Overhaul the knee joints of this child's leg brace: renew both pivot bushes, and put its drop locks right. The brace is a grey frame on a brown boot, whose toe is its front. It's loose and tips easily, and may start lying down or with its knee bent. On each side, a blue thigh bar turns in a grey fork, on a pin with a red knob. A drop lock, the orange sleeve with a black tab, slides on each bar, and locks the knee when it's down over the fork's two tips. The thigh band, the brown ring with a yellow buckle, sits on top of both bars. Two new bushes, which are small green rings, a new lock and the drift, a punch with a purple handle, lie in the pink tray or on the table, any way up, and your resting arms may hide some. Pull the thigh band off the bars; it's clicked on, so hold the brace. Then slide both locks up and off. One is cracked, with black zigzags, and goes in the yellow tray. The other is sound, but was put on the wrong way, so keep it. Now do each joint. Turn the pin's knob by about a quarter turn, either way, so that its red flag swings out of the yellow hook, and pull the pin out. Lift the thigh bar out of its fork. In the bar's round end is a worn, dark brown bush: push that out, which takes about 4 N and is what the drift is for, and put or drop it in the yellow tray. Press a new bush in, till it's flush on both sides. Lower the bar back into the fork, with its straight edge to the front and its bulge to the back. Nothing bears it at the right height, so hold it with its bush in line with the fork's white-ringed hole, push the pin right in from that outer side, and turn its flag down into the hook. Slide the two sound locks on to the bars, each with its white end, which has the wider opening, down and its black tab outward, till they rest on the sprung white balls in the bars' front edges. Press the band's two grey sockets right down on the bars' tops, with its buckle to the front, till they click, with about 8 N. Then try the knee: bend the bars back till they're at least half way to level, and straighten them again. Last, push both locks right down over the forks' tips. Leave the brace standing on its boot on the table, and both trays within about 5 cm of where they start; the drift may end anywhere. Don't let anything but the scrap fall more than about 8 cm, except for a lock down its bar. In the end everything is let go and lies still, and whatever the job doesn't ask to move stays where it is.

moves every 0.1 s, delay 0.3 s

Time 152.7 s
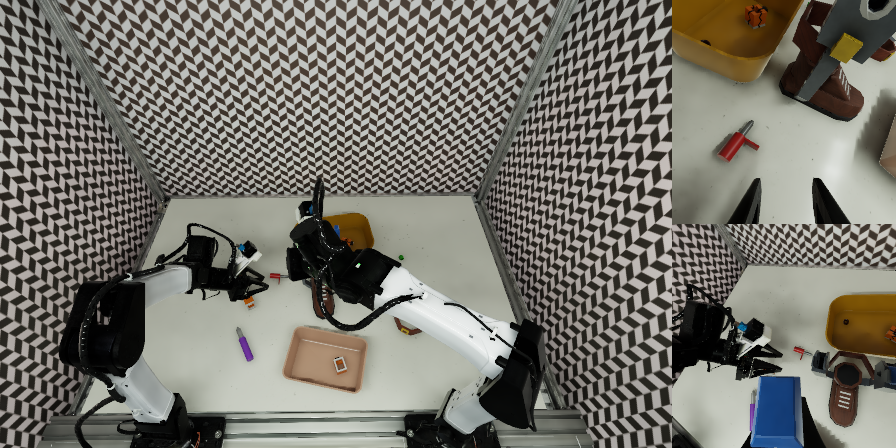C550 R474650358455561566589527536012 L447705366578559521543474414035

R512496533517520488490 L499500512509517498500
R514496530517519490490 L502499507508516497500
R513494530517518492490 L504499510508516497500
R512493528516517493490 L503498507506512497500
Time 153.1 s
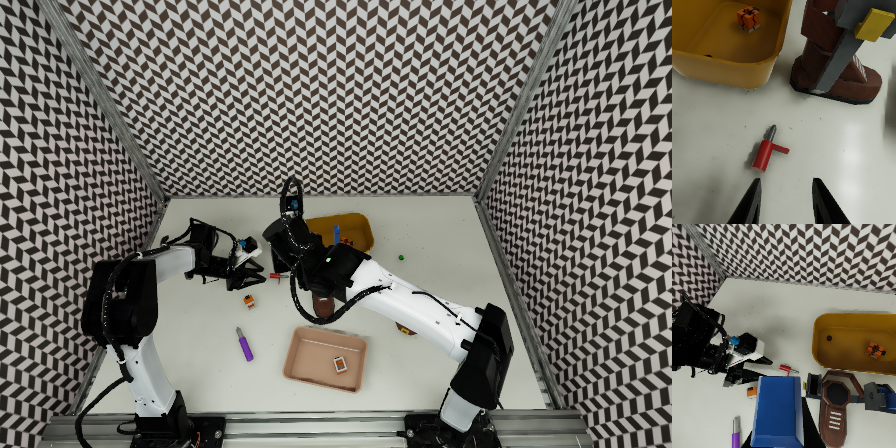C550 R471651364467559574594515530012 L445707372579559514529485405035

R513494524514516495490 L504497503504511497500
R513494521513515496490 L505496502503509497500
R514495519512515497490 L506496504503509497500
R514499518512514496490 L508497503503509497500
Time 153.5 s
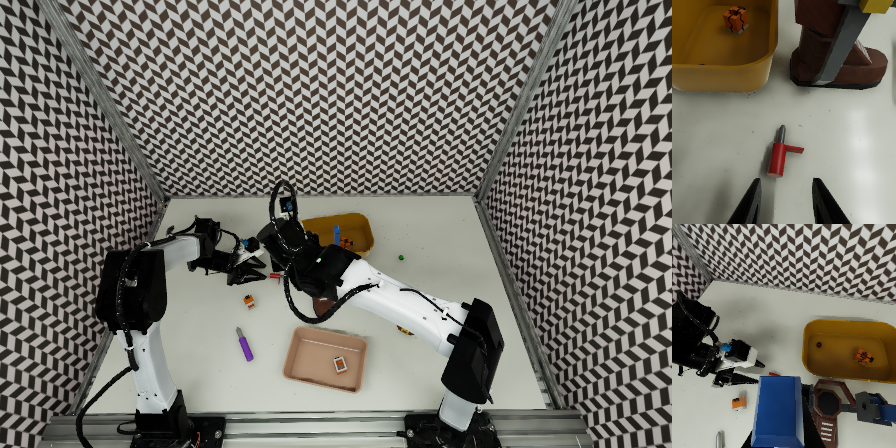C550 R471653368475556579596507526012 L444710376580560507514494401035

R515503517511514495490 L508498503502508497500
R515505517510514495490 L508497502502507497500
R515501516510514495490 L507496500500505496500
R515499516510514496490 L506495498499504496500
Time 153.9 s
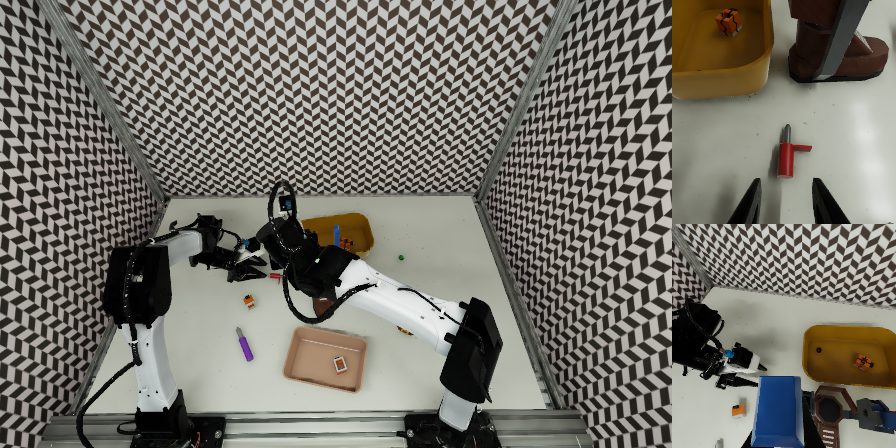C550 R470653369475554581596507526012 L444711378580560504506499400035

R516499516510514495490 L505494498498502496500
R516500515509514495490 L505493498498501496500
R516500515509514495490 L505493498497501496500
R516500514508514495490 L506493498497501496500
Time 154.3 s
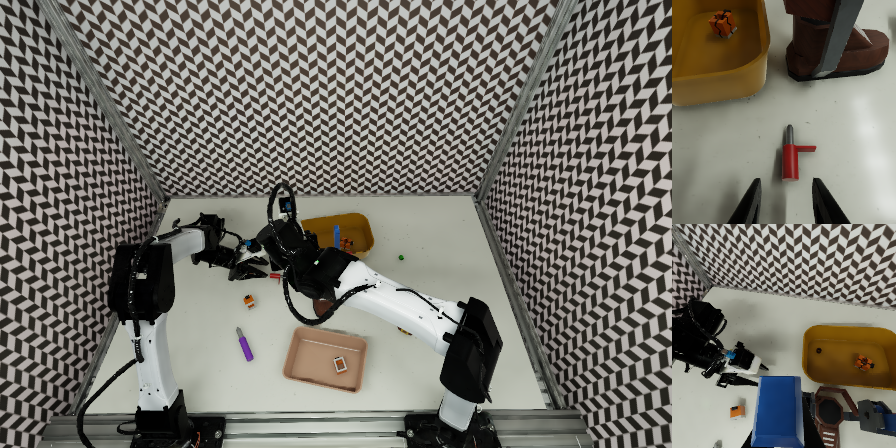C550 R470653369475553581596507526012 L445712379580560502501502400035

R516497511508512495490 L505493499498501497500
R516494509507511496490 L504496498498501497500
R514492506506509497490 L503498498
R512493505504507498490
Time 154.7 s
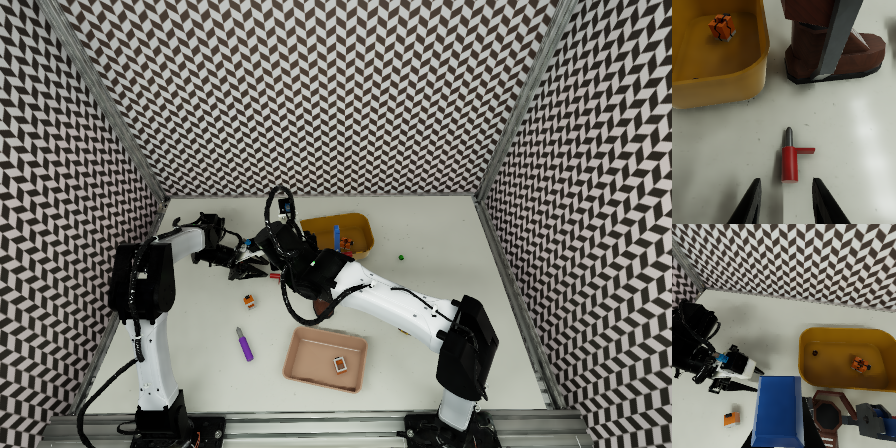C550 R470655371478552583597505523012 L445711379580560501501501400035

R509495503503505498490
R506496502502503499490
R504497501
R502498500
